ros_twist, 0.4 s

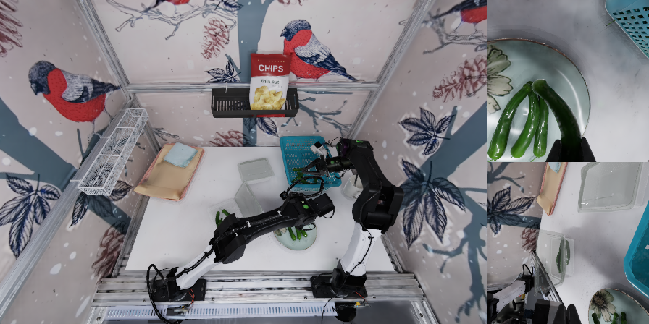R 398 -212 225, 10 89 -45, 22 -46 -86, 0. L 249 -190 108, 42 -21 -88, 49 -77 42, 15. Camera -107 60 898, 64 -1 -77, -2 -100 0

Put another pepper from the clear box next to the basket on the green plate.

right_twist: {linear: {x: 0.000, y: 0.000, z: 0.000}, angular: {x: 0.00, y: 0.00, z: 0.00}}
right_gripper: {position: 0.000}
left_twist: {linear: {x: -0.001, y: -0.026, z: -0.097}, angular: {x: 0.01, y: 0.01, z: 0.01}}
left_gripper: {position: 0.014}
